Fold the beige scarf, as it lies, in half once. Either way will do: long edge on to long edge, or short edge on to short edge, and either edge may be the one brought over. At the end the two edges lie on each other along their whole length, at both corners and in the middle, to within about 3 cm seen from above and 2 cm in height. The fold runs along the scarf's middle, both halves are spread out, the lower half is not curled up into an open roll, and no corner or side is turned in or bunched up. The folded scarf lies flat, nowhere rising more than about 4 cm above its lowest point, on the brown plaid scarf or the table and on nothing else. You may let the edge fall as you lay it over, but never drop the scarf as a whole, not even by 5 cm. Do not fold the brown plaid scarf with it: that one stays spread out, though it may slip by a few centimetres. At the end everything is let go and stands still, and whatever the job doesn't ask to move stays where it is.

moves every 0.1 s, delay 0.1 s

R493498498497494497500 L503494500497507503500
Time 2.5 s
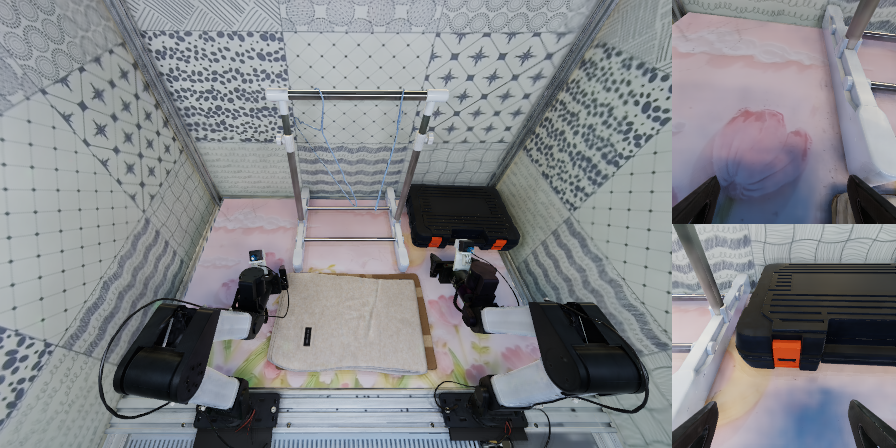C551 R588677361496534594600503503089 L443687353497549587599491509089

R487496496493488493500 L505488500495514506500
R480494495491483490492 L508482501493521509492
R476489496491480489492 L511477503493524511492
R472492495489478488492 L516483501491526512492
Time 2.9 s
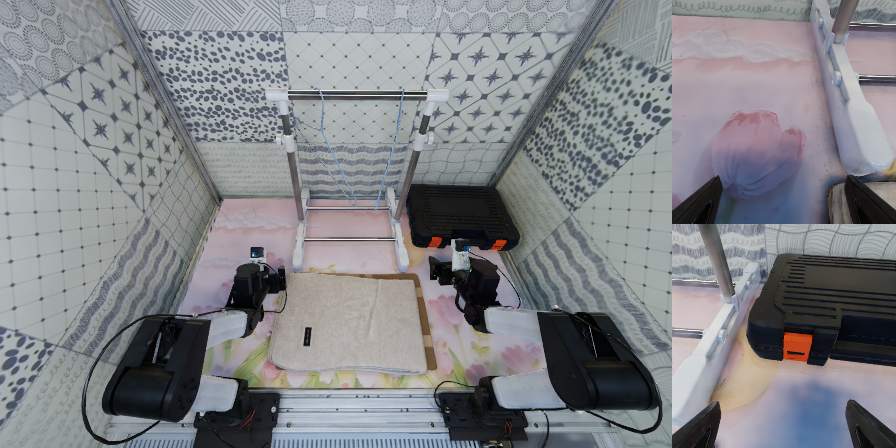C551 R586676360490539591599499512083 L444684353504552585600496498083

R470498491487477487500 L519490496489527513500
R467501489486477487494 L519495494488527513494
R464502487486476487500 L519494493488527512500
R464502486486477487494 L521493494489527512494
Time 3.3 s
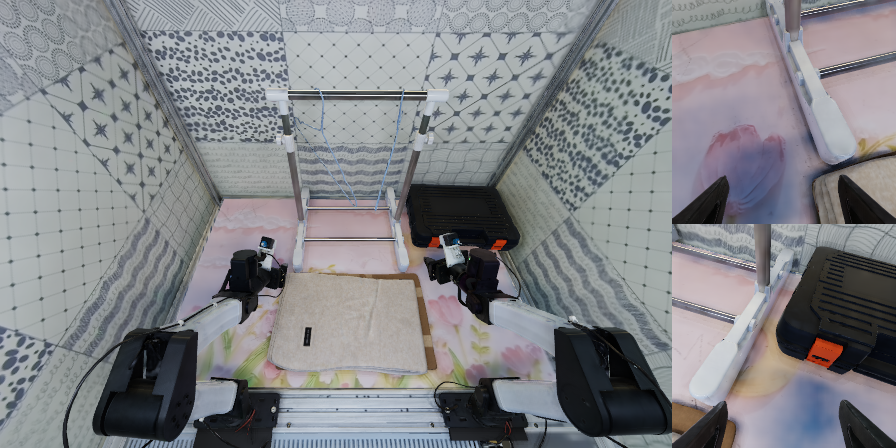C551 R578674359478551583594490532074 L450680355518561577596505473075

R465501485487477487500 L522493494489527512500
R466500485487477488494 L523497493489527512494
R467501484487477488500 L524502492488527512500
R467503484487477488494 L527506490487528512494
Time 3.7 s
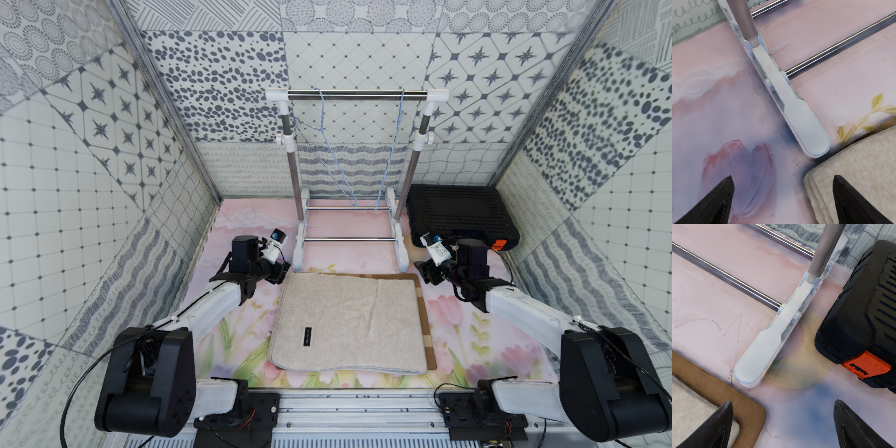C551 R569675356469562572585484550068 L454675356527568568588512453068

R467508483486477488500 L526506490487528512500
R469512482485477487494 L526507490488528511494
R470512482485477487500 L524507490488528511500
R472512483485477488494 L523510489488527511494
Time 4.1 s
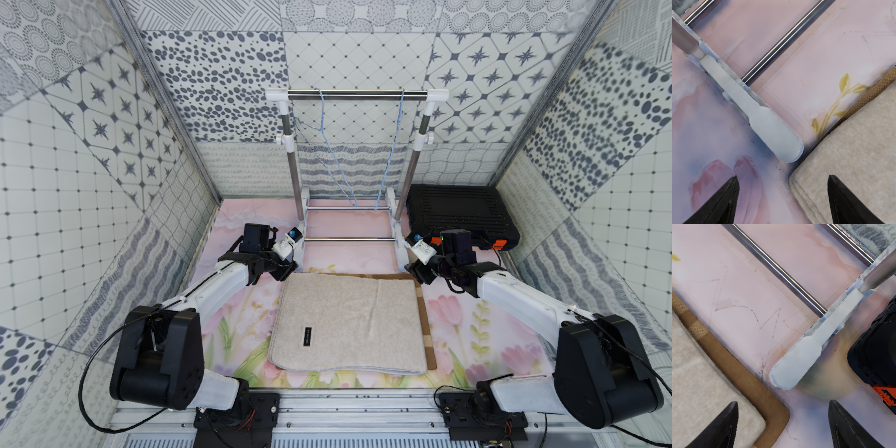C551 R558675354463575556569481570060 L463676356534579551569516429060

R473512483486478488500 L522510489488527511500
R476514483485478488494 L521512489488527511494
R477514482485478488500 L519513488488527511500
R481515483486477488494 L517515488488527511494
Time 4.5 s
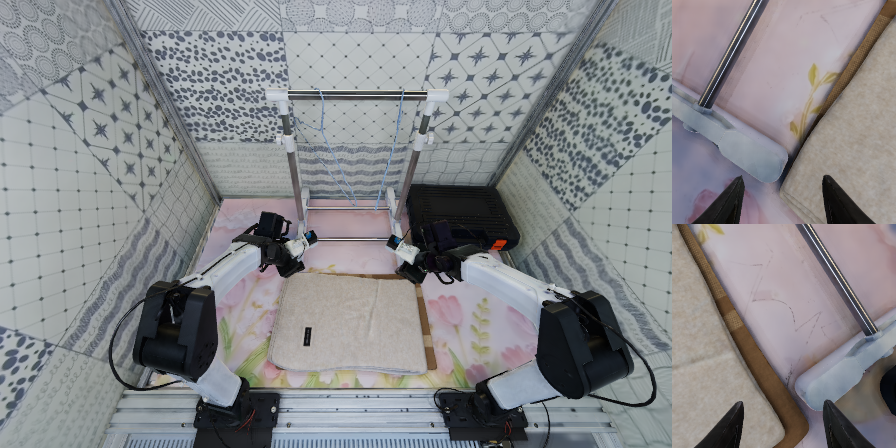C551 R550678352463584540553483583053 L469679356535586536550515415054

R484516482486477487500 L514516487487527511500
R488518483486478488494 L510517488488526511494
R491517484487480489500 L506517487489523510495
R495515485488483490500 L503515487490520509500
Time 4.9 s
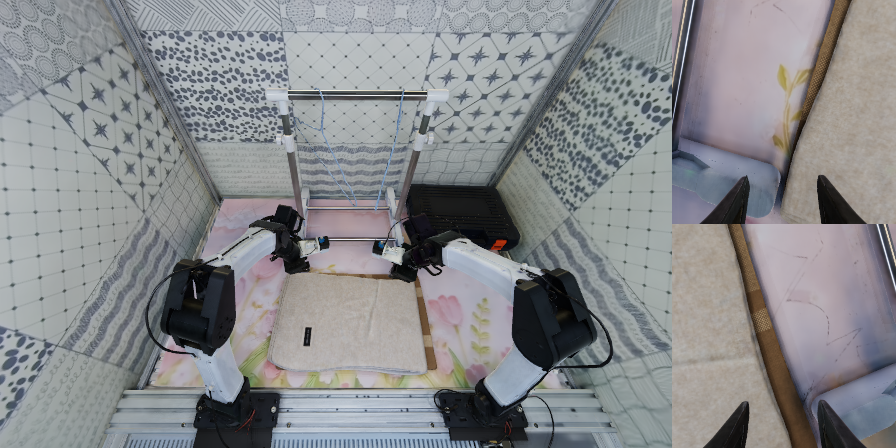C551 R544684350467592521530490595045 L476684356533593517523510403045

R498512486490486491500 L501512487491517508500
R499509487491488492500 L500510490492514506500
R500509488492489493500 L499510490493513506500
R501509489492489493500 L499511490492512506500
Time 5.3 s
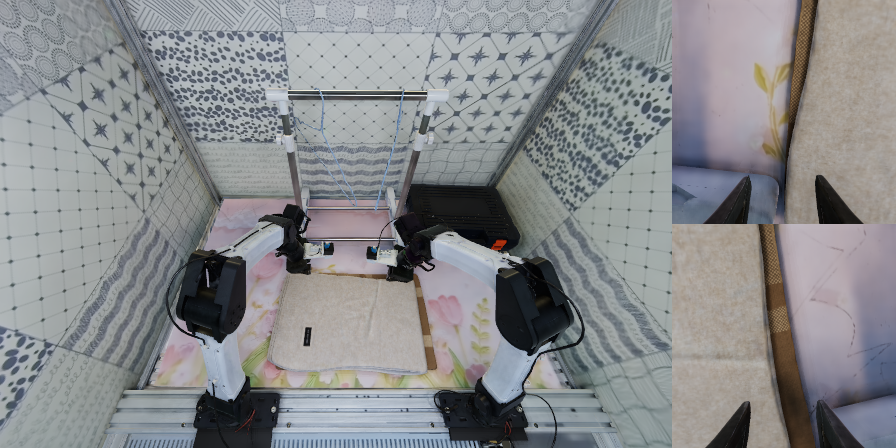C551 R542687349471595511518494598044 L477687356529595508507506400044

R501510490492489493500 L499511490492512506500
R501507490493491495500 L500508491493509505500
R501504490495494496500 L499505490494506503500
R501501490496496497500 L498502491495504502500
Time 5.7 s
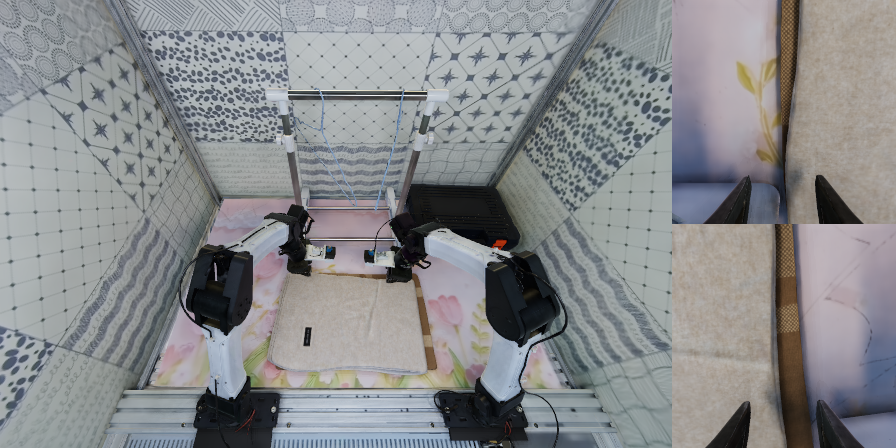C551 R542690348475597505511498599044 L477690355525597502498503400044

R500500491496497498500 L499501492496503501500
R500500492496497498500 L499501493496502501500
R500500492496497498500 L499501493496502501500
R500500493497498498500 L499501494496502501500
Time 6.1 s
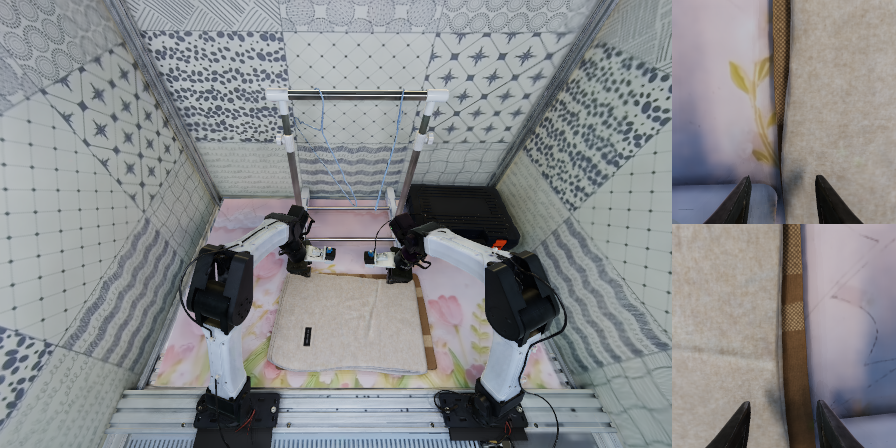C551 R542690348475597504509498600044 L477690355525597501496502400044

R500501495497498499500 L499501495497501501500
R501501497 L500501496
L500500498
hold
